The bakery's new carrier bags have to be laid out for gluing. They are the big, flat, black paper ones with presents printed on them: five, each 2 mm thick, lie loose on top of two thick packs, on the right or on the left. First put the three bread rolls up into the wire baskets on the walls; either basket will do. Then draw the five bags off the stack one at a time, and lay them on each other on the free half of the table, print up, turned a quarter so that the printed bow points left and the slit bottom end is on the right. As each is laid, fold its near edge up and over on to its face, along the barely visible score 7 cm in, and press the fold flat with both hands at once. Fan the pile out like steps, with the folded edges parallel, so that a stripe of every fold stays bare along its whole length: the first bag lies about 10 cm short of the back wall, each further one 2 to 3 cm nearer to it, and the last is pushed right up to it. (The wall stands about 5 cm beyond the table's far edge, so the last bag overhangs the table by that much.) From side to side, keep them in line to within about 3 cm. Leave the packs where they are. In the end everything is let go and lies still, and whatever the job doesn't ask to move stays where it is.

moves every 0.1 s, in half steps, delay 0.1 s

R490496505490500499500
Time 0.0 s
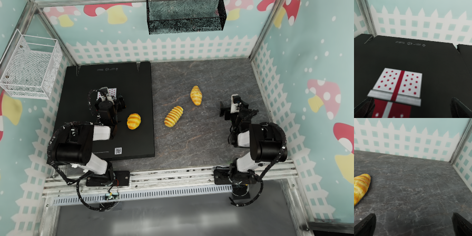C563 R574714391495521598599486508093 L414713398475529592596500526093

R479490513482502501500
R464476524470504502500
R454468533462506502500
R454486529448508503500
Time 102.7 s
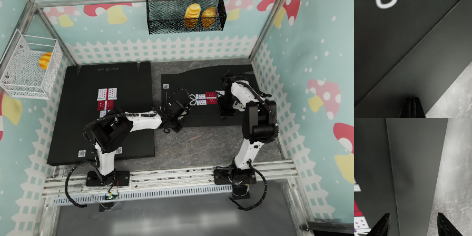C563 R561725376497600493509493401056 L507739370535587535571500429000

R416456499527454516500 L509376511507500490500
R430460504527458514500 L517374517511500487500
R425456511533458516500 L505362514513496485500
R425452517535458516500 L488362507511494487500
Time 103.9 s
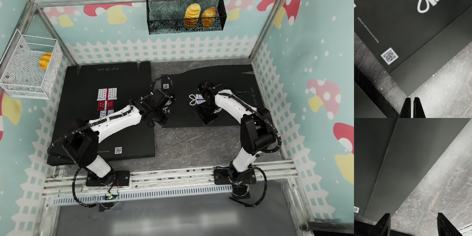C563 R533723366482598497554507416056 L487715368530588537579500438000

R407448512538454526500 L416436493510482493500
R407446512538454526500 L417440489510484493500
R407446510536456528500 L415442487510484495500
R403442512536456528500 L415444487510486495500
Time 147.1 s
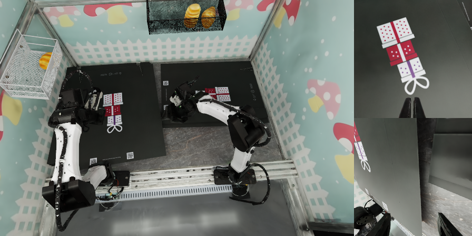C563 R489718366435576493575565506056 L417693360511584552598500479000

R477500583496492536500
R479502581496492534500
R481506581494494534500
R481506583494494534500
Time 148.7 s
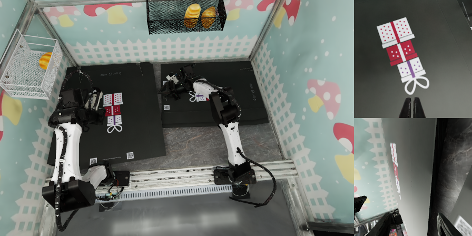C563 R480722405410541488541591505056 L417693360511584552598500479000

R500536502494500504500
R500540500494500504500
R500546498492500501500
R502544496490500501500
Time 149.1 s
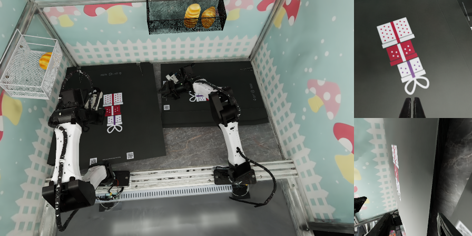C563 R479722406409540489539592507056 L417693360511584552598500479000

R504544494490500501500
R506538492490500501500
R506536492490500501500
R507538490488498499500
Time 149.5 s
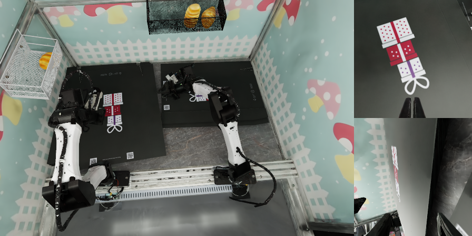C563 R479723407409539490539592508056 L417693360511584552598500479000

R507536490488498499500
R507534490488498499500
R504524492492500499500
R502510494
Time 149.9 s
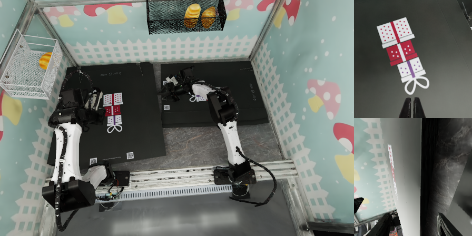C563 R479727406409539488539592504056 L417693360511584552598500479000

hold
R500492504
R500492504
R500494504
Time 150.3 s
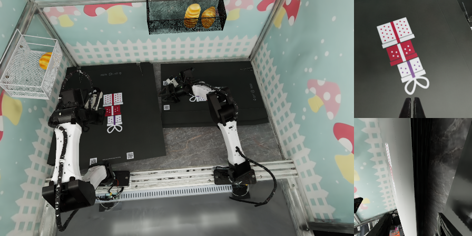C563 R480728405409539487539592502056 L417693360511584552598500479000

R500494504
R500494504
R500494502
R500494502
R500494502
R500494502
R486494503502496500500
R474494504502492500500
R464496502500492500500
R464510492498494498500
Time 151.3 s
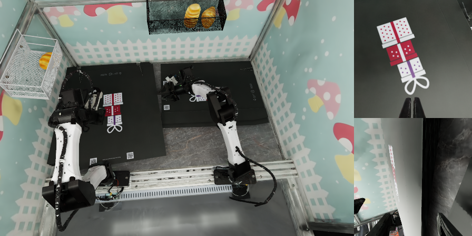C563 R478725407408538488538592505056 L417693360511584552598500479000

R467524478494494498500
R475526480492496496500
R481522489494498496500
R482518497
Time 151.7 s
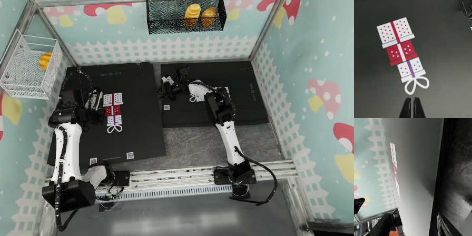C563 R474726405409538485537593506056 L417693360511584552598500479000

R480514499
R476514496
R474516494
R480518497
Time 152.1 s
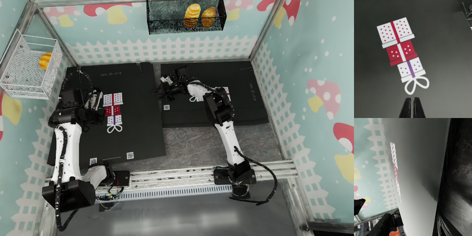C563 R472726405409538484537593505056 L417693360511584552598500479000

R486518501
R492518505
R494516506
R494516506
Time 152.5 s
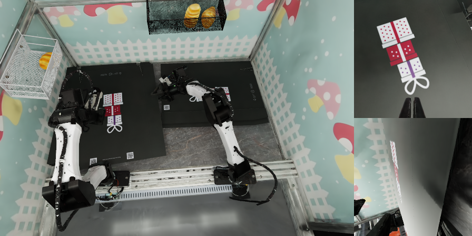C563 R471726404409537483537593504056 L417693360511584552598500479000

R494516506
R496516504
R496512502
R498506500
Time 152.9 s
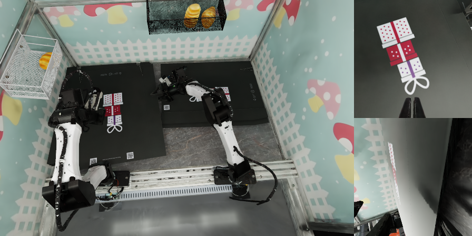C563 R470727405409539484538592504056 L417693360511584552598500479000

hold
hold
hold
hold
R500496500500500502460
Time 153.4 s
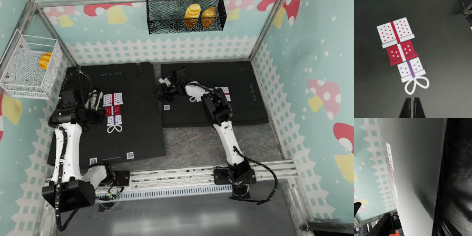C563 R470728405409539484539592504056 L417693360511584552598500479000

R502496500500500502460
R502494500500500502463
R504494498500500500483
R504490498498500500495
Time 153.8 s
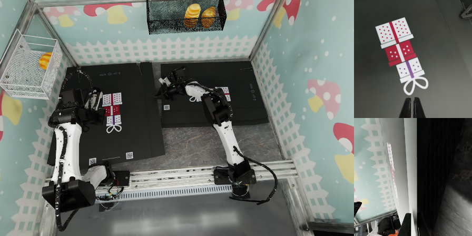C563 R469727405409537484537593506003 L417693360511584552598500479000

R510506499496504494500
R533500492497510486500
R555494487497516480500
R581488479496522470499
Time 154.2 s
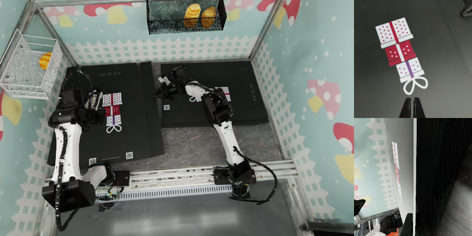C563 R470725404408537484536593506002 L417693360511584552598500479000

R598482478496526466499
R599482484496526466499
R603480480496528466499
R602478474494528468499
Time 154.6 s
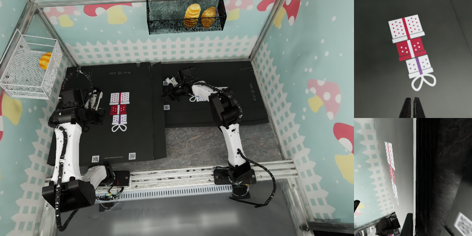C563 R481723402413549493548587503001 L417693360511584552598500479000

R594476468494524470499
R594472466494524472499
R597474460492526471499
R593480456492526473499
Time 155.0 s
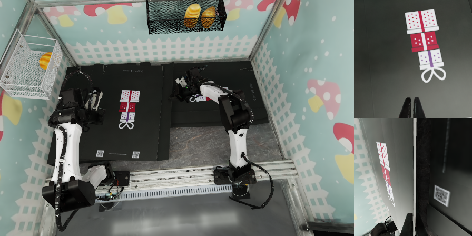C563 R493721398420560503560580497002 L417693360511584552598500479000

R593480454492528475499
R593480450490528475499
R589484452489528477499
R591484450487530477499
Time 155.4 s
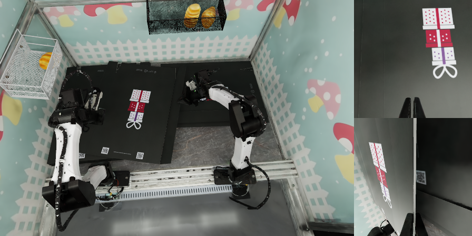C563 R506718392428569511568572489002 L417693360511584552598500479000

R592486446487530477499
R588490445487528479499
R590490442485530479499
R590492440485532477499
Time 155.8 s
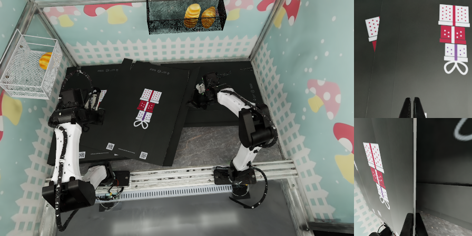C563 R517716386437576517573565479002 L417693360511584552598500479000

R586496439485532477499
R588496437483536477499 L522500501500504498500
R592498436481538477499 L544502505502508498500
R586500443481536479499 L548502505502508498500
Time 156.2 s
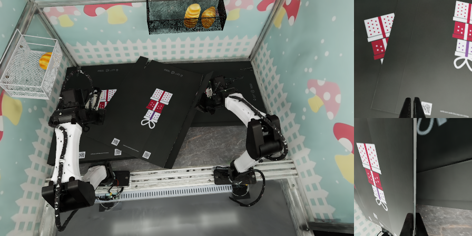C563 R528714380448582522575557467002 L419693360513584552597500477000

R580502445479534479499 L558502508504506498500
R574506447479534479499 L565500510506506496500
R574508443477534479499 L579500511508508497500
R557508452483528485499 L549498511508500497500
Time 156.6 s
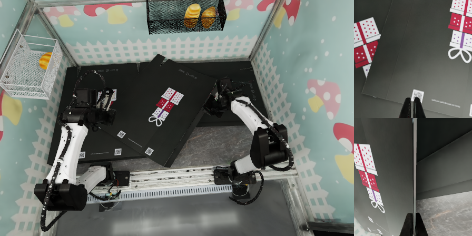C563 R538713375459588524574548452002 L431695361519584550594499467000

R555506455483528485499 L547496513508498497500
R555506455483530485499 L555496516508500497500
R561506452479534483499 L577498517510506497500
R551504459485528485499 L553500515506502496500
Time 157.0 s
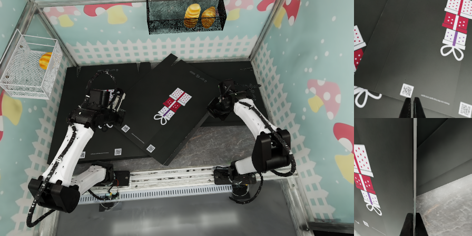C563 R545713370469592523570539440002 L444695361524583551591499460000

R551504461483528485499 L551502519506500496500
R550506463483530485499 L559500520508502497500
R557504461481534483499 L581500519510508497500
R546500469485528485499 L557496518508502497500
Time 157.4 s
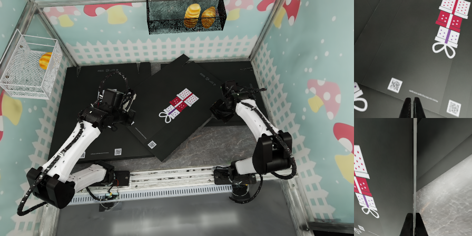C563 R549714368475595520565532431002 L453696362527582550589498455000

R546498473485528485499 L555494522510500495500
R545496479485530485499 L563490524510502495500
R551496481483534483499 L583490523512508493500
R543498485485528485499 L563486522510504493500
